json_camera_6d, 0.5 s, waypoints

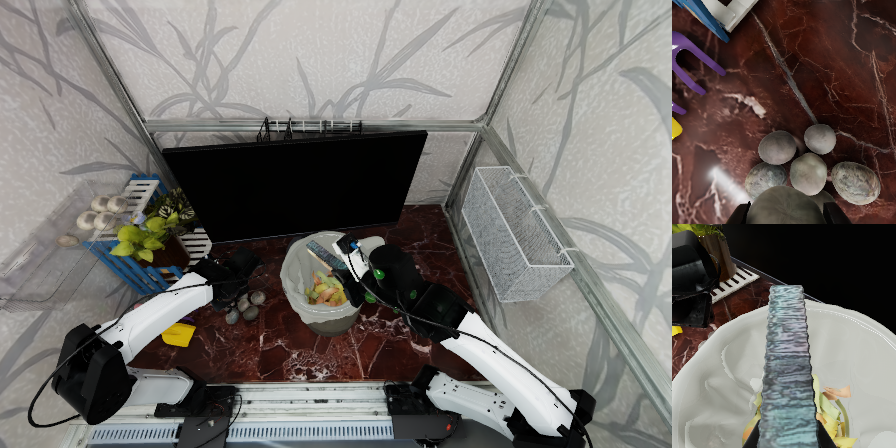R 9 108 641, -65 -15 75, 68 -56 48, 23. L -322 206 823, -34 30 89, 74 -49 46, 39. Camera 894, 0 -65 -76
{"right": {"position": [0.009, 0.108, 0.641], "rotation": [-0.345, -0.819, -0.459, 0.680, -0.555, 0.479], "gripper": 0.023}, "left": {"position": [-0.322, 0.206, 0.823], "rotation": [-0.574, -0.817, 0.055, 0.742, -0.492, 0.455], "gripper": 0.039}}

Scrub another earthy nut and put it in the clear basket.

{"right": {"position": [0.009, 0.108, 0.641], "rotation": [-0.348, -0.818, -0.458, 0.679, -0.557, 0.478], "gripper": 0.000}, "left": {"position": [-0.318, 0.197, 0.812], "rotation": [-0.506, -0.859, 0.076, 0.796, -0.431, 0.425], "gripper": 0.000}}
